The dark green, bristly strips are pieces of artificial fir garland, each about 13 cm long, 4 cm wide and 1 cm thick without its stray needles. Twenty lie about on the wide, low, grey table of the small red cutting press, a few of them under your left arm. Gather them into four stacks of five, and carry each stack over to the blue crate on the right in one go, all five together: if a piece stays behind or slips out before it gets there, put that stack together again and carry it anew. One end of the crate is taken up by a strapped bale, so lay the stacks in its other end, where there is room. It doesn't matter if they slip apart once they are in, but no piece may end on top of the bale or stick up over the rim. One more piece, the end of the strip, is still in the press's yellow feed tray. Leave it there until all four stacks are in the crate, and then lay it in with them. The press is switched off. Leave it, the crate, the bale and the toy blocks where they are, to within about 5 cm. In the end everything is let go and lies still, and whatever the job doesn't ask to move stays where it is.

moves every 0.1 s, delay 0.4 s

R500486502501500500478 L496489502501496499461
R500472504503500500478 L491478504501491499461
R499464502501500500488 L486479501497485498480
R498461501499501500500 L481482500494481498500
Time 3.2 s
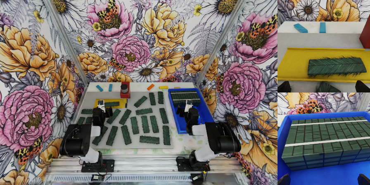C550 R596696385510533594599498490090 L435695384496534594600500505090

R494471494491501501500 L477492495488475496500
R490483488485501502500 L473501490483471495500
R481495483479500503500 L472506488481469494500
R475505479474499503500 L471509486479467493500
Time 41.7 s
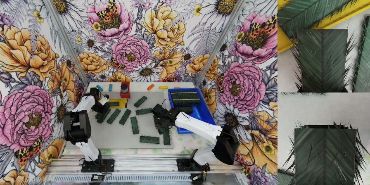C550 R543691344493595531598500521038 L432703375508598518590500457038

R554488512505494501490 L499501507507499498519
R553489513505494501490 L500499512514500493500
R553485520507494501490 L501500510517501492500
R555482526509494500490 L499497510519500493500
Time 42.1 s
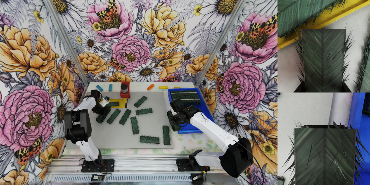C550 R567688349495595531599500516038 L432708374508598516591499458054

R560484530508495500490 L500498504513500497500
R563485533509495499490 L502504496505500500500
R566487531509497499490 L501504496
R566487529509497498490 L501504496
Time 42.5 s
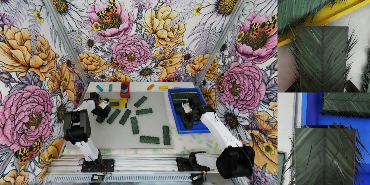C550 R588688352497595531599500512038 L432712373514597522591497458064

R557487526509498498490 L501504496
R549488524509498498490 L501504496
R529496509505499499490 L501504495
R515503497501500501490 L501504495
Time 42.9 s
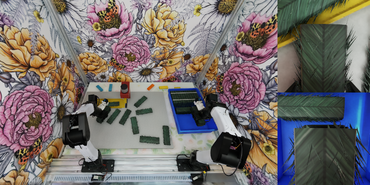C550 R611689358498595530600500507038 L432712373515594530591499459064

R504500496 L501504495
R500498498 L501504495
R499495502503498501490 L501504495
R499494503503499500490 L501504495
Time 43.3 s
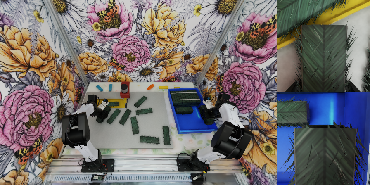C550 R626691361499595531600499504038 L432712373515594530591499459064

R499494503503499500490 L501504495
R499494503503499501490 L501504495
R499494503503499501490 L501504495
R499495502503499500490 L501504495
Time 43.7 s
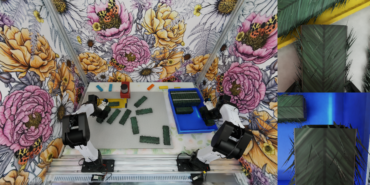C550 R627692359499596530600500504038 L432712373515594530591499459064

R500495502 L501504495
R500495502 L500504495
R501495501 L500504495
R501496501 L500504495
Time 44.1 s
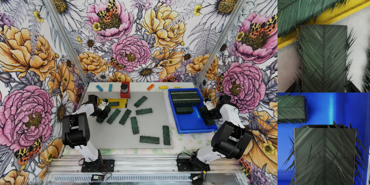C550 R627692359498595530600501504038 L432712373515594530591499459064

R501497501 L501504495
R501499501 L501504495
L501504495
L501504495
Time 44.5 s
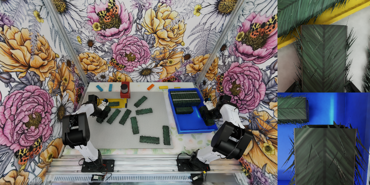C550 R626691360498595531600501505038 L432712373515594530591499459064

L501504495
L501502495498500500462
L501499495498500500462
L501499494498500500480
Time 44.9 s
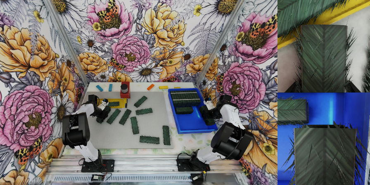C550 R627690360498595532600500505038 L432712373515594530591499459064

L501499495498500500489
L501480498500499500489
L501461501502498501489
L505446500502493501490
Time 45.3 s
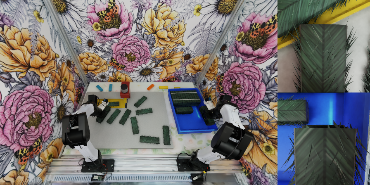C550 R627690360499595532600500505038 L432712374514594531591499459038

L509435502505489502490
L522449498505483502490
L534469492504478500490
L545486483502474499490
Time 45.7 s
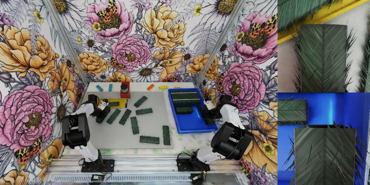C550 R627690360499595532600500505038 L432709372515595528591498459038

L550495478501471498490
L550494478501470498490
L549491481503469499490
L549489487504468498490
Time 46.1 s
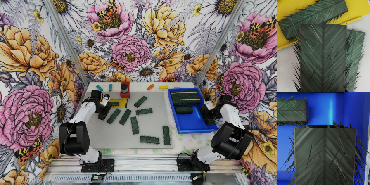C550 R627690360499595532600500505038 L441696372510594534595501468038

L552489490504468498490
L553495490504469499490
L555501491503470500490
L551504490503473501490
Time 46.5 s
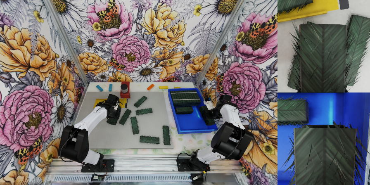C550 R627690360499595532600500505038 L462697363506595532599499485038

L546503491504476501490
L534498498506482500490
L526495502507486499490
L513501507507491499490
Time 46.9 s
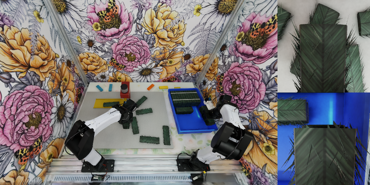C550 R627690360499595532600500505038 L483700356500595530600499504038

L507508510507494499490
L500511508505495501490
L494514504503496503490
L493508504503497503530
